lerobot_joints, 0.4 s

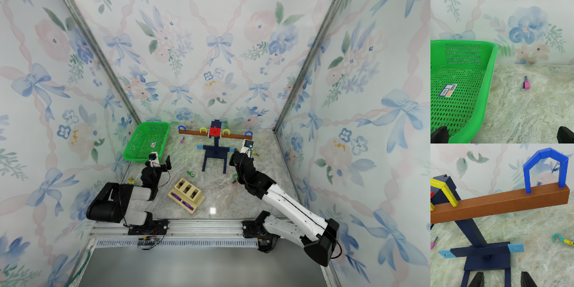R joints 43 56 52 -19 41 29, 303 -175 308, 95 0 -30, -7 -97 -24, 31. L joints -5 84 12 66 -7 -1, 368 289 145, 99 2 -11, 3 -100 2, 93. Camera -121 -56 898, 63 0 -78, 0 -100 0
{"right_j1.pos": 43.1, "right_j2.pos": 55.8, "right_j3.pos": 52.2, "right_j4.pos": -18.7, "right_j5.pos": 40.5, "right_j6.pos": 29.3, "right_grip.pos": 33, "left_j1.pos": -5.4, "left_j2.pos": 84.3, "left_j3.pos": 12.2, "left_j4.pos": 65.9, "left_j5.pos": -6.9, "left_j6.pos": -1.4, "left_grip.pos": 100}

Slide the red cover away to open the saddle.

{"right_j1.pos": 51.8, "right_j2.pos": 85.6, "right_j3.pos": 85.4, "right_j4.pos": -33.1, "right_j5.pos": 53.3, "right_j6.pos": 31.0, "right_grip.pos": 33, "left_j1.pos": -5.4, "left_j2.pos": 84.3, "left_j3.pos": 12.2, "left_j4.pos": 65.9, "left_j5.pos": -6.9, "left_j6.pos": -1.4, "left_grip.pos": 100}
